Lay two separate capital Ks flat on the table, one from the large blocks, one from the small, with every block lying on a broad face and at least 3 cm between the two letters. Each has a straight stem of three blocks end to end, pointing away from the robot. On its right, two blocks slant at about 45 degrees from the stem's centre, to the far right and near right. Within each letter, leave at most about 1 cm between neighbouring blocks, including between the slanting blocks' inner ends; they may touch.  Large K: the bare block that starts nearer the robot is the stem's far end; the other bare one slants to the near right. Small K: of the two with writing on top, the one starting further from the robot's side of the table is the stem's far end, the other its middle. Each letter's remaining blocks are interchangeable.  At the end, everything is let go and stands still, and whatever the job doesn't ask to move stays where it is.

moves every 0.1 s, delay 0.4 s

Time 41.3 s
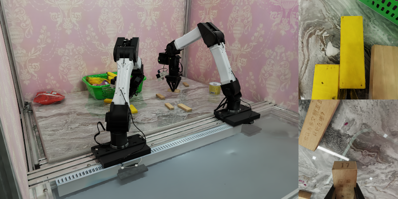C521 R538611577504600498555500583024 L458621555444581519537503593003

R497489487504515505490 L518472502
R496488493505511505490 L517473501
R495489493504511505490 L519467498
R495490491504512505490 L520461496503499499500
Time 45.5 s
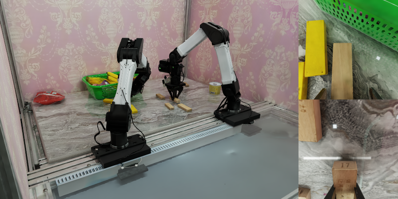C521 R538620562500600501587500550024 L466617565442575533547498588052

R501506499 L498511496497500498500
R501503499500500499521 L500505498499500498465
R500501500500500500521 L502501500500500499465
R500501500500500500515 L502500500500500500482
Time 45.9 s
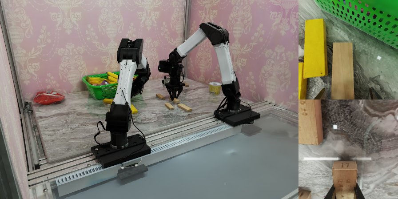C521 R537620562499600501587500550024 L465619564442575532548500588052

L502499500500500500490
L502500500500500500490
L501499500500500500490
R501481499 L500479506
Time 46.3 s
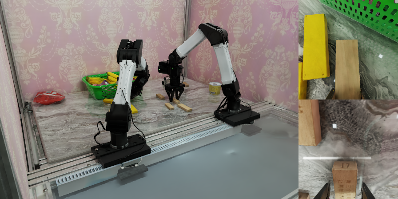C521 R537621562500600501587500550043 L465621563443577530547501588028

R501460499 L500459512
R499458500 L503457510501506500490
R496460503 L505465504501512500490
R496470504 L508479489498519501490
R497477503 L512477489500524501490
R494479506501501501500 L516469497505527500490
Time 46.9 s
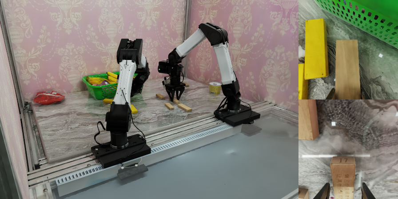C521 R538619561502600499587498550043 L465616566444577531548500588028

R492481508 L518464503508528499490
R491485509 L520465506509529498490
R492489509500502500500 L522469505509530498490
R492492509 L523472503508531499490
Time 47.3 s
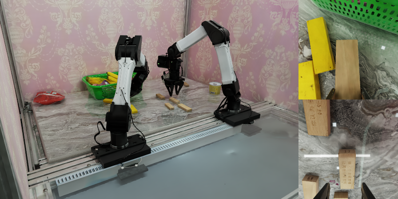C521 R536612562501600500587499550043 L467616560449580533562507578028

R493493509 L524473503508531499490
R492493510 L524473503509531499490
R492493511500502500500 L524472503510531498490
R492493512 L524472502510531498490
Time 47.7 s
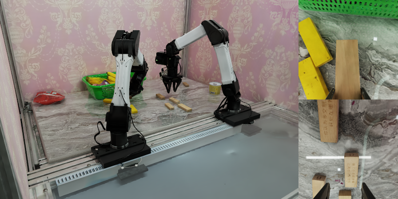C521 R533609565500600501587500549043 L471613556462581545580505559028

R492494511 L524472503510531498490
R492494511500502500500 L524473503510531498490
R492495512 L523474501509531498490
R492495512500503500500 L522475500509530498490
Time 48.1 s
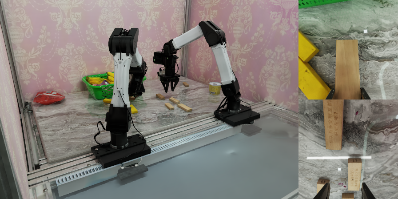C521 R530609567500600500587500549043 L477612551478582553594504534028

R493495513500503500500 L522475499509531498490
R493496513500503500500 L523475498510531498490
R494496513 L523475497510531498490
R493497512 L523476496509531498490
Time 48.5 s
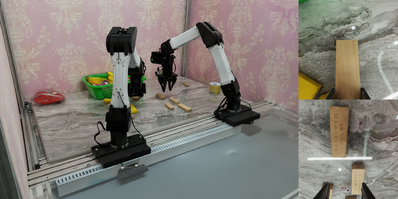C521 R527609569500600500587500548043 L483612547496582557600502505028

R494497512500503500500 L524476496509531497490
R493497513 L523478494509531497490
R494497513500503500500 L523480490508532497490
R494498513 L523482488507532498490
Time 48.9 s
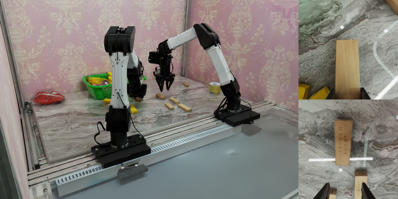C521 R523609572500600500588500547043 L488611543512582555598500478028

R494498512 L524482487506532498490
R494499512500503500500 L524482487506532497490
R494500513500503500500 L524482488507532497490
R497501511 L523481490507532496490
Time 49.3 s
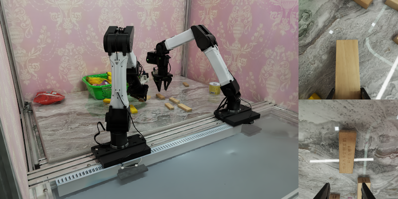C521 R520610574500600500589500546043 L493611541529581551588499452028

R499502509 L523483491507532496490
R501499507 L523486490505532496490
R501497506 L523490487504531496490
R500496506 L523492485503531496490
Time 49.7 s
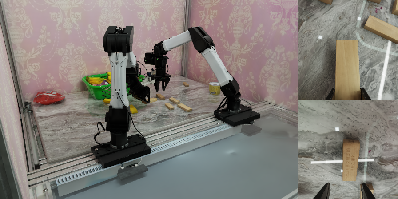C521 R518611577500600500589500545043 L499611535543581540570498429028

R500495506 L523493484503532496490
R500495506 L523493484503532496490
R500495506 L525493483503532495490
R501496506 L526494480502532495490
